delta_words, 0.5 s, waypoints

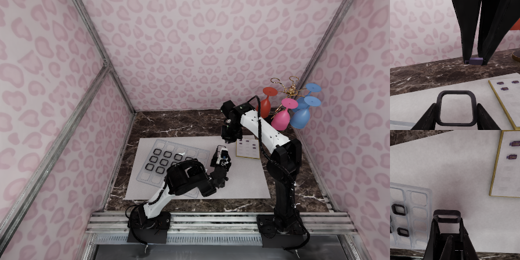R 136 733 477, -13 99 4, 98 14 -14, 12. L 106 794 453, 16 2 99, 98 11 -16, 47. Camera 887, -4 79 61, 100 5 0

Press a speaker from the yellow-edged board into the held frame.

R left 21 down 28 near 8 tipnear 3 cw 1 tipright 1 close 12 L right 2 up 1 cw 1 close 44
